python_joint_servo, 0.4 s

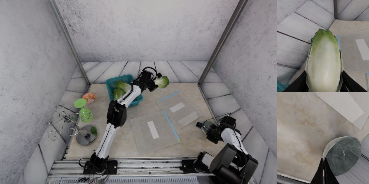R joints -38 64 32 -41 -10 -92, 187 -419 58, 33 -6 -94, 77 -57 31, 4. L joints -31 141 134 -27 12 28, 559 -70 190, 59 -59 -55, -80 -53 -29, 55. Camera -134 73 878, 66 -1 -75, -1 -100 0
right.servo_j([-0.670, 1.123, 0.561, -0.719, -0.167, -1.606])
right.gripper.move(0.004)
left.servo_j([-0.547, 2.456, 2.334, -0.470, 0.216, 0.485])
left.gripper.move(0.055)

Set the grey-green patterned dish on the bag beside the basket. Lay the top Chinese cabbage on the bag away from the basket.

right.servo_j([-0.670, 1.129, 0.557, -0.726, -0.165, -1.606])
right.gripper.move(0.000)
left.servo_j([-0.604, 2.580, 2.323, -0.223, 0.125, 0.347])
left.gripper.move(0.015)
